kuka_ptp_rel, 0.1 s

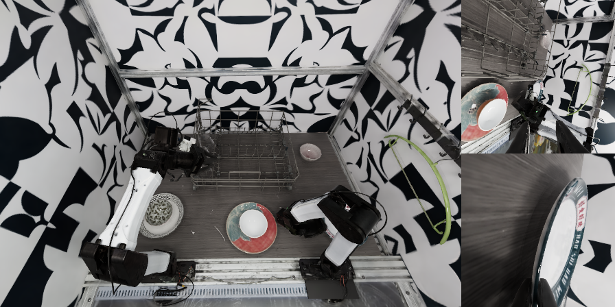R joints 39 100 31 -55 49 46, 160 -341 21, 18 -83 -53, 6 -53 85, 4. L joints -9 77 83 -54 45 -51, 297 129 321, 32 -79 -53, 20 -48 85, 26. Camera -120 67 885, 63 -1 -78, -2 -100 0

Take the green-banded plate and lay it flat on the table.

R: PTP_REL {A1 -0.05, A2 0.00, A3 -0.01, A4 0.08, A5 0.06, A6 -0.04}
R: GRIP(0.0)
L: GRIP(26.4)
